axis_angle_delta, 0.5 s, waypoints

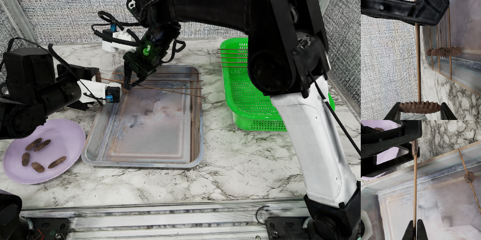R 330 104 129, -13 59 -80, 89 -28 -35, 2. L 351 197 134, 89 -26 -36, -34 12 -93, 43. Camera -124 -39 500, 66 2 -75, 0 -100 -2

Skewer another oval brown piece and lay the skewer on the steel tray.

right position: 0.0 0.0 0.0; rotation: 0.21 -0.26 -0.94 0.1; gripper: 0.0
left position: -0.2 -1.3 -0.1; rotation: -0.68 -0.21 0.70 0.6; gripper: 4.2
